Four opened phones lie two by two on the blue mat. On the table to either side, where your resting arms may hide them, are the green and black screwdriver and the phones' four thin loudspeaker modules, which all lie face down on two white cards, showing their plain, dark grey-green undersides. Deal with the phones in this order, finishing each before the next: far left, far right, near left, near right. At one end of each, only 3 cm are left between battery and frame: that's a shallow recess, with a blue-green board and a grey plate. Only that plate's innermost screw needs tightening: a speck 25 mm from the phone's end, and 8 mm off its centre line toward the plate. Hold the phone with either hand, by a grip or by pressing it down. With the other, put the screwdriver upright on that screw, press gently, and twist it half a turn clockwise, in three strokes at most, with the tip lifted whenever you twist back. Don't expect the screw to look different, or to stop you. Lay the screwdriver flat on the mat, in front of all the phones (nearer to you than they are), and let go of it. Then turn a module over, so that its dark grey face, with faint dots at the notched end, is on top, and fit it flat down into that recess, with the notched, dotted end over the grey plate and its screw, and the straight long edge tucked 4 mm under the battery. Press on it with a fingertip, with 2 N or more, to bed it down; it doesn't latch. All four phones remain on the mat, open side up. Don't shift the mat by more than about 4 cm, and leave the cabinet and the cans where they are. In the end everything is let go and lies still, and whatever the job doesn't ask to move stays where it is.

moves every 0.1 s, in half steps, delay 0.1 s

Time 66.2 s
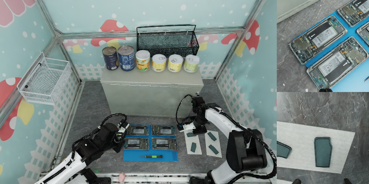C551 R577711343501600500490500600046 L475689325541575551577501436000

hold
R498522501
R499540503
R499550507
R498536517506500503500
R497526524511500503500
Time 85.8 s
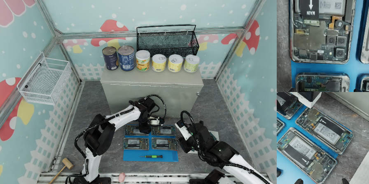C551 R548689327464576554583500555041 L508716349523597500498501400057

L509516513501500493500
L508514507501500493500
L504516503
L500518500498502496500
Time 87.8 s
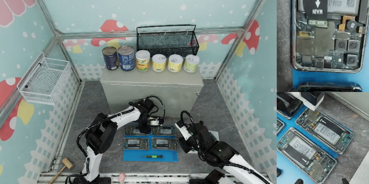C551 R548689327464576554583500555041 L508721351525597501498501400057

L493502499500500504500
L491500500
L489500501501500506500
L487502500499498507500
L487502500499498507500
L487502500500498509500
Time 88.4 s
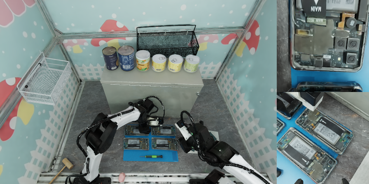C551 R548689327464576554583500555041 L507721351525597500498501400057

L487502500502498508500
L489502501501500506500
L489502501501500506500
L489502501501500506500
L489502501501498506500
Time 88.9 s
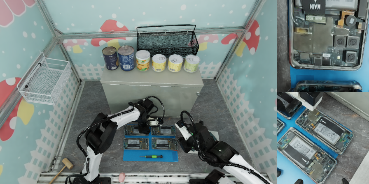C551 R548689327464576554583500555041 L507721351524597500498501400057

L492502502
L496500502
L496500502
hold
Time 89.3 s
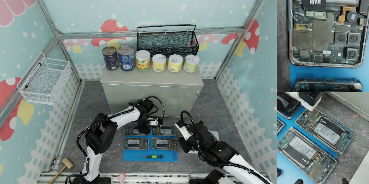C551 R548689327464576554583500555041 L506721351523597501498501400057

hold
hold
hold
hold
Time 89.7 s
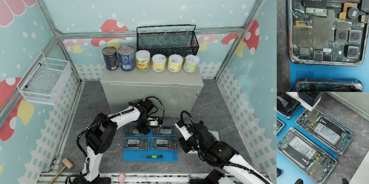C551 R548689327464576554583500555041 L506721351521598501498501400057

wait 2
L503498501500500500514
L503498501500500500508
hold
L505498502
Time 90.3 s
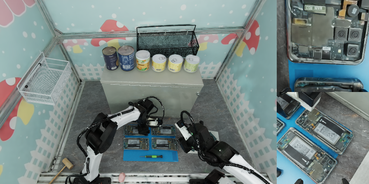C551 R548689327464576554583500555041 L505722351520598500498501400067

L505498502
L505498502
L504498503
L505472502
L508446498
L470424500500500500460
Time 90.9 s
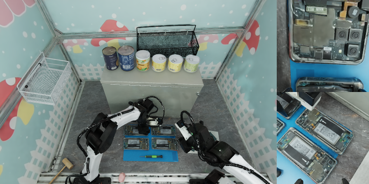C551 R548689327464576554583500555041 L506720351521598501499501400065

L430412496498500501460
L432428491498502501460
L452444491502502499474
L482472483500506500486
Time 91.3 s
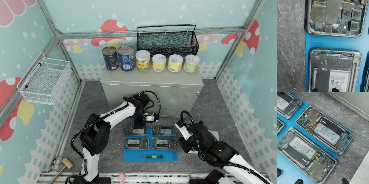C551 R548689327464576554583500555041 L499711354520598502502501400007

L495490478497508499500
L496492480497508499500
L498490483499506498500
L499490485
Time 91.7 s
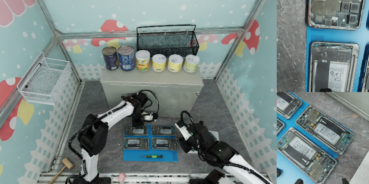C551 R548689327464576554583500555041 L497710353520598501501501400000

L502488490
L503490494
L503496496
hold
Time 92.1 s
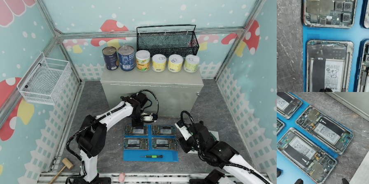C551 R548689327464576554583500555041 L497708352520598501499501400000

hold
hold
hold
hold
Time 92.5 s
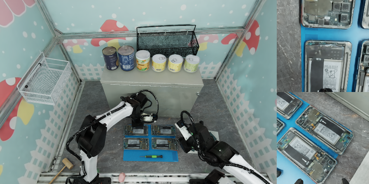C551 R548689327464576554583500555041 L497708351521598500499500400000

L525516500508502494500
L547532500516504487500
L562538501519504485500
L559534514518500486500
L548526527516496487500
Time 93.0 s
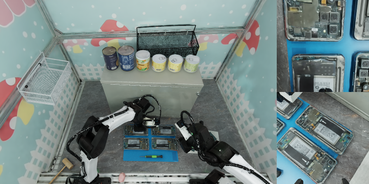C551 R548689327464576554583500555041 L502714347523597502494503400000

L536530529511494492500
L520540521505494497500
L511544517503494501500
L504546512499494503500
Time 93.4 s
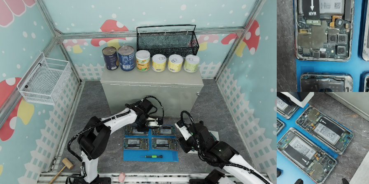C551 R548689327464576554583500555041 L507715349529595508495510401000

L498544513500494504500
L495542512501494506500
L490540512500494509500
L486540512501494511500
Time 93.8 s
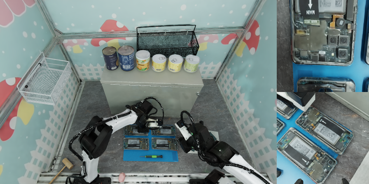C551 R548689327464576554583500555041 L507718349528596508495509401000

L487536514501494511500
L487532514501494511500
L490530515502494508500
L491530514502496508500
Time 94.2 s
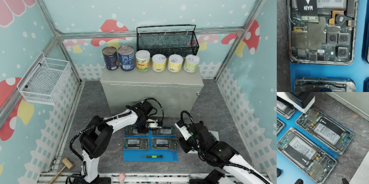C551 R548689327464576554583500555041 L507719349527596507495509401000

L491528514502496508500
L491528514502496508500
L492524511501496506500
L496512509
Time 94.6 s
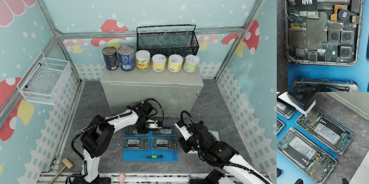C551 R548689327464576554583500555041 L506722350525597507495509401000

L499504507
L499504507
L500504504
L500504504
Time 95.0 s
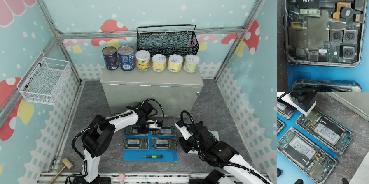C551 R548689327464576554583500555041 L506722350524597508496509400000

L500504504
L500504504
L491468500
L480434497
L478418471
L483402446497500499500
L492406421496500497536
L496428398493502499536
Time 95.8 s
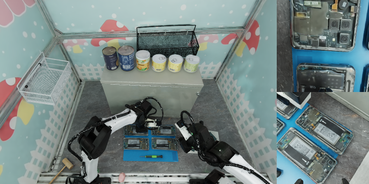C551 R548689327464576554583500555041 L503715348522597509497510401006

L494458399489502501523
L492470400489500501500
L492470403491498500500
L495466405492498497500
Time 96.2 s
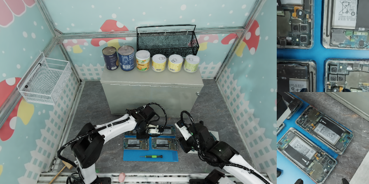C551 R548689327464576554583500555041 L504711335521598506496507400035

L498468406492498497500
L496472416492496497500
L494478424492496497500
L491480437494496497500
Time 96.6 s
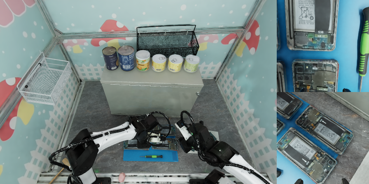C551 R548689327464576554583500555041 L505710322520598504495505400035

L492484450494496497500
L494488458495498496500
L497490465
L499488469497500495500
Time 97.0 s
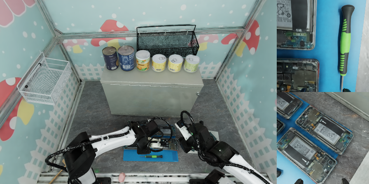C551 R548689327464576554583500555041 L505711316519598502497502400035

L501486472497500495500
L502484474499500494500
L499486473497500495500
L498486474497500495500
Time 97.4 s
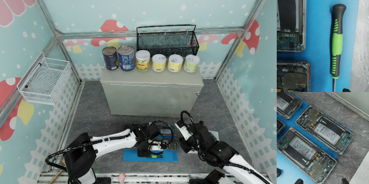C551 R548689327464576554583500555041 L505713313518598501497502400035

L499482480498500492500
L499480485498502492500
L500476487498502492500
L500474487498502492500
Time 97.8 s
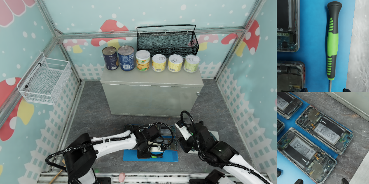C551 R548689327464576554583500555041 L505714312517598501498501400035

L500476487499502494500
L500476487499502494500
L500480487499502494500
L498490488
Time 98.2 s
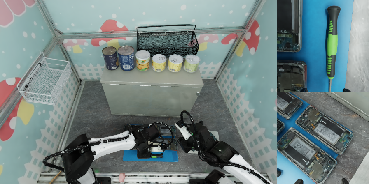C551 R548689327464576554583500555041 L505711312520598502498503400035

L496498488
L497502490
L497502495
L498502496
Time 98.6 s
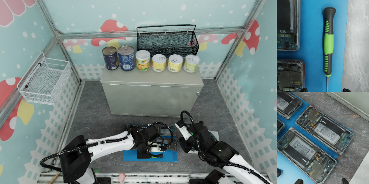C551 R548689327464576554583500555041 L505711311521598501497502400035

hold
hold
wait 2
L504522500
L509540500500498500500
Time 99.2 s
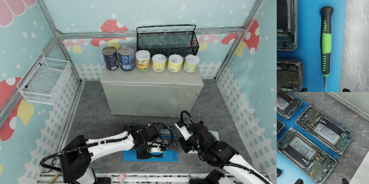C551 R548689327464576554583500555041 L505711310521598500497501400035

L513550500
L517542502
L519538506
L518532509
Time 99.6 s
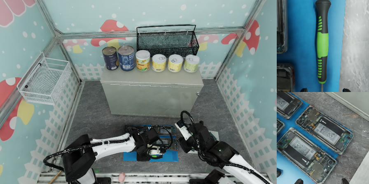C551 R548689327464576554583500555041 L504716309520598500497500400035

L515534508
L514532506
L512528505
L512526505
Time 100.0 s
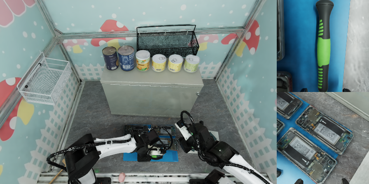C551 R548689327464576554583500555041 L505720309520598500498500400035

L510528506
L509530504
L509524504
L507518505
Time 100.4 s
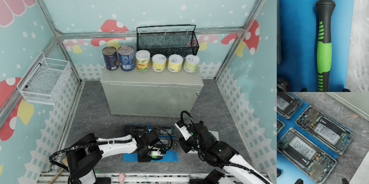C551 R548689327464576554583500555041 L505722309521598500498501400035

L509512504
L507512505
L506512503
L505512504
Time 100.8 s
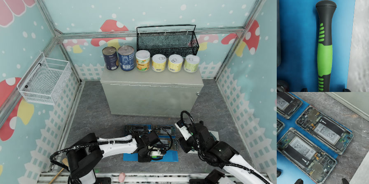C551 R548689327464576554583500555041 L506723309521598500498501400035

L504510503
L504506503
hold
hold
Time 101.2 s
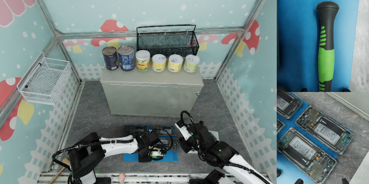C551 R548689327464576554583500555041 L506724310521598500498501400035

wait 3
L500504500
L500504500
L500506500
L500506500
L498506501
L498506501
L500506500
L500506500
L498504501
L500504500
L498506501
L498504501500500500464
L498506501500500500464
L496500500499500503486
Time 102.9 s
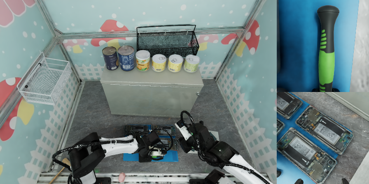C551 R548689327464576554583500555041 L507724310522598501498501400012

L496500500499500503491
L496500500499500503491
L494500501499500503491
R494496497508490494500 L494476501
R487492493516478487500 L493452499
R482488491523468483500 L494432501
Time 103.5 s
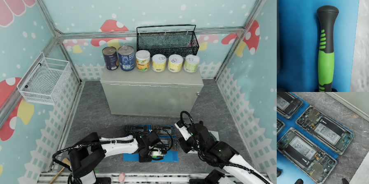C551 R547689327464576554582499557041 L507724309521598500498501400010

R483488493528464481500 L496416505
R483490493529464478500 L497412508502502495491
R483496493528462476500 L494416510502506490491
R483498493528462476500 L493430513497512486491
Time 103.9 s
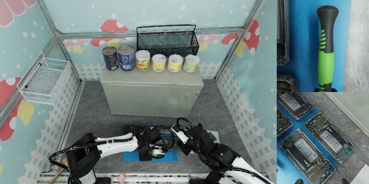C551 R543686325459571557570485570041 L507717310520598500498500400010

R483498493530462475500 L492438515495516482491
R482496491530462475500 L497442515495520478491
R482494491531462477500 L503442514496524475491
R483494493531464477500 L507440512497526472491
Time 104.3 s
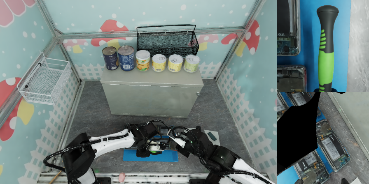C551 R540685323455568558553468579041 L505713313524597496493498400010

R483496493531464477500 L508442511496528471491
R481494494531462477500 L509440513495528469491
R481494494531462477500 L511438512495528469491
R480494492531462477500 L511436512497528468491
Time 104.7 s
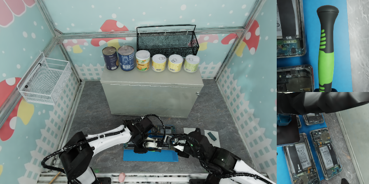C551 R537683321450564559534452581041 L504710316532594490484495401010

R478496489531460477500 L511438508497528468491
R478496489531460477500 L508440507495528469491
R479496491531460477500 L508440507495528469491
R477494490531460477500 L509440509495528469491
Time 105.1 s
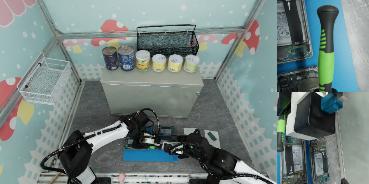C551 R534681320446561558513437577041 L504706319541590485474495404010

R476494488531460477500 L506446506494528472491
R475492486529458478500 L505452504492528472491
R473490487530458480500 L504454503490528473491
R473488487530458480500 L504454503490528472491
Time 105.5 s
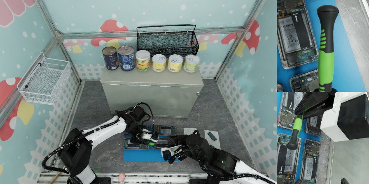C551 R531680318442559557491427567041 L504702322548585479464497407010

R469486485530456480500 L504452503490528472491
R470484486529458482500 L504452498490526472491
R471480488526460484500 L503452496490524473491
R474478489523466488500 L503454494491520475491
